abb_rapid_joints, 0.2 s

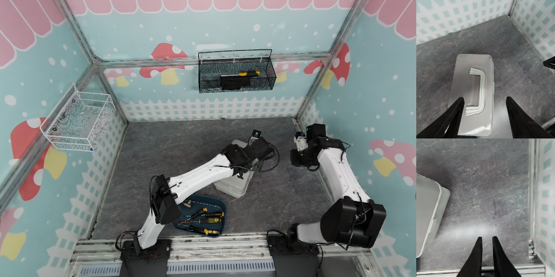R joints -11 81 72 -62 -3 -7, 306 -358 172, 32 -3 -95, -8 -100 0, 17. L joints -64 120 123 -57 -25 -29, 301 -135 233, 60 -28 -75, -43 -90 -1, 72. Camera -109 42 890, 62 -1 -79, -3 -100 -1
T_ROB_R: MoveAbsJ [-10.7,80.7,71.5,-61.8,-2.5,-6.9], vmax, fine, tool0;
T_ROB_R: g_MoveTo 17.4;
T_ROB_L: MoveAbsJ [-63.6,120.4,122.9,-56.7,-24.6,-28.8], vmax, fine, tool0;
T_ROB_L: g_MoveTo 71.9;

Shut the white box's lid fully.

Stop;
